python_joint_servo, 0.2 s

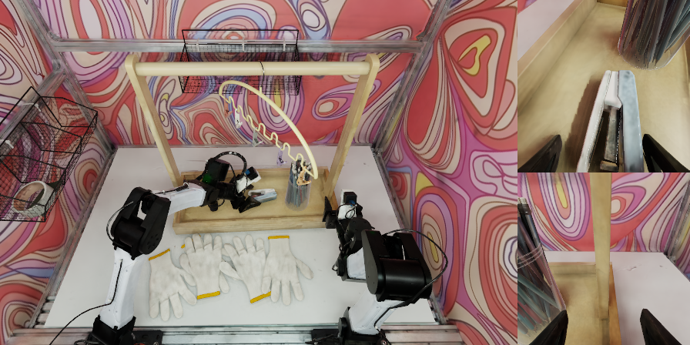R joints -4 96 15 75 -8 -1, 386 -316 118, 100 4 -9, 4 -100 0, 69. L joints -29 132 90 -3 35 27, 463 -44 38, 26 -77 -58, -94 -34 3, 76. Camera -133 -62 884, 64 0 -77, -1 -100 0
right.servo_j([-0.078, 1.673, 0.268, 1.314, -0.131, -0.014])
right.gripper.move(0.069)
left.servo_j([-0.500, 2.305, 1.575, -0.048, 0.607, 0.477])
left.gripper.move(0.076)

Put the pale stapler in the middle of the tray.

right.gripper.move(0.070)
left.servo_j([-0.498, 2.298, 1.576, -0.037, 0.606, 0.478])
left.gripper.move(0.077)
